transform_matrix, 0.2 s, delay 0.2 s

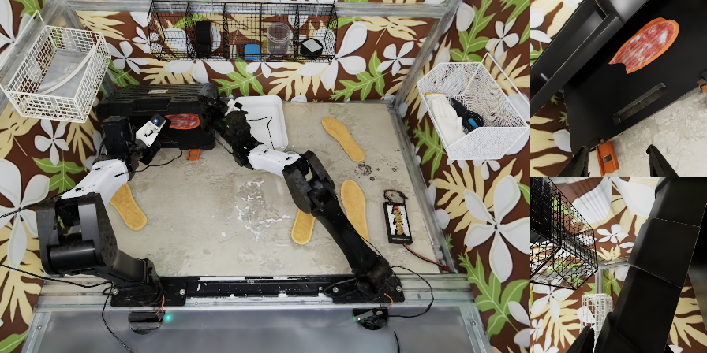R 542 189 189, 72 68 14, -9 29 -95, 41. L 430 346 147, 81 -1 -59, -38 -77 -50, 47. Camera -147 8 871, 52 -3 -85, -2 -100 2
right matrix: 0.693 -0.086 0.716 0.542 -0.670 0.289 0.684 0.189 -0.266 -0.953 0.143 0.189; gripper: 0.041
left matrix: 0.453 -0.381 0.806 0.430 -0.632 -0.775 -0.011 0.346 0.629 -0.504 -0.592 0.147; gripper: 0.047

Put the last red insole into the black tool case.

right matrix: 0.697 -0.096 0.710 0.536 -0.689 0.185 0.701 0.195 -0.199 -0.978 0.063 0.156; gripper: 0.038
left matrix: 0.520 -0.261 0.813 0.420 -0.445 -0.895 -0.003 0.349 0.729 -0.361 -0.582 0.158; gripper: 0.038
